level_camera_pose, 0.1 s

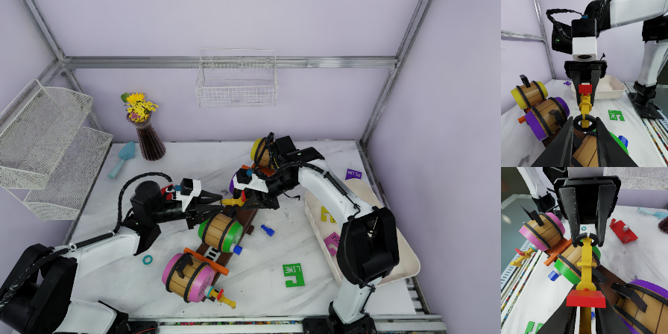R -17 669 420, -79 60 -15, -18 1 98, 19. L -89 648 406, 98 5 20, 20 1 -98, 29. Camera 884, 0 77 64, 100 0 0
R496667355421560485482501598019 L478662352598505520520501402029

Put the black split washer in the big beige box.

R496667355421560485482501598000 L476662351598509520520499402000
